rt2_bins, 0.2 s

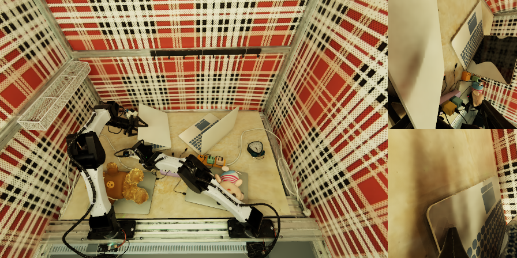R 415 248 23, 69 44 -57, 68 -14 72, 0. L 467 224 159, 13 -78 -61, 6 -61 79, 69. Camera -130 -71 870, 64 1 -77, -1 -100 -2

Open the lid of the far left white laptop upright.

0 128 128 128 129 128 128 255 129 122 135 124 128 127 70
